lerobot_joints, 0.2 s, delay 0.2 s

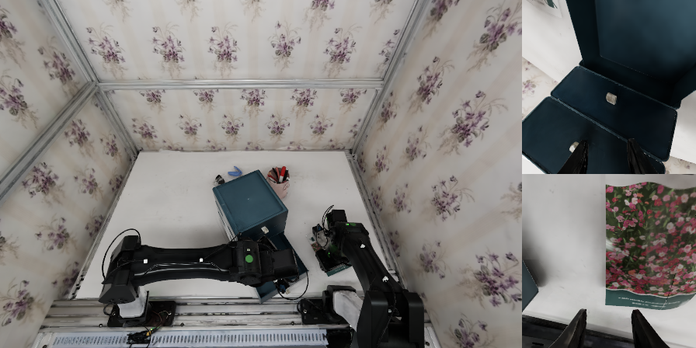R joints -4 63 34 -62 1 -23, 136 -310 45, -1 0 -100, 35 -94 0, 40. L joints -84 106 93 -62 -40 65, 152 -80 176, 67 -11 -74, -41 78 -48, 32. Camera -140 -69 866, 65 -1 -76, -1 -100 0
{"right_j1.pos": -3.7, "right_j2.pos": 62.9, "right_j3.pos": 33.9, "right_j4.pos": -62.5, "right_j5.pos": 0.8, "right_j6.pos": -23.0, "right_grip.pos": 46, "left_j1.pos": -83.8, "left_j2.pos": 106.4, "left_j3.pos": 93.2, "left_j4.pos": -62.0, "left_j5.pos": -39.8, "left_j6.pos": 65.4, "left_grip.pos": 36}

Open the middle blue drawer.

{"right_j1.pos": -1.1, "right_j2.pos": 61.3, "right_j3.pos": 47.5, "right_j4.pos": -75.2, "right_j5.pos": -2.1, "right_j6.pos": -24.9, "right_grip.pos": 46, "left_j1.pos": -83.8, "left_j2.pos": 106.4, "left_j3.pos": 93.2, "left_j4.pos": -62.0, "left_j5.pos": -39.8, "left_j6.pos": 65.4, "left_grip.pos": 37}
